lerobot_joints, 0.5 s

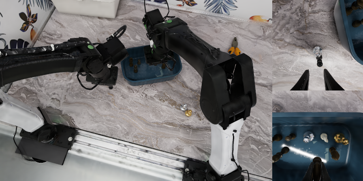R joints 39 123 101 -55 4 13, 374 -20 70, 21 9 -97, 42 -91 1, 12. L joints -41 86 56 -50 -11 -45, 239 146 78, 23 4 -97, 11 -99 -2, 28. Camera -49 -50 722, 39 11 -92, 25 -97 -1
{"right_j1.pos": 39.0, "right_j2.pos": 123.2, "right_j3.pos": 101.3, "right_j4.pos": -54.7, "right_j5.pos": 3.9, "right_j6.pos": 13.2, "right_grip.pos": 13, "left_j1.pos": -40.8, "left_j2.pos": 86.5, "left_j3.pos": 55.8, "left_j4.pos": -50.0, "left_j5.pos": -10.9, "left_j6.pos": -45.5, "left_grip.pos": 30}

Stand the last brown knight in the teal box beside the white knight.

{"right_j1.pos": 38.8, "right_j2.pos": 123.6, "right_j3.pos": 101.3, "right_j4.pos": -54.7, "right_j5.pos": 3.2, "right_j6.pos": 12.7, "right_grip.pos": 0, "left_j1.pos": -40.9, "left_j2.pos": 85.8, "left_j3.pos": 55.7, "left_j4.pos": -49.9, "left_j5.pos": -10.5, "left_j6.pos": -45.3, "left_grip.pos": 31}
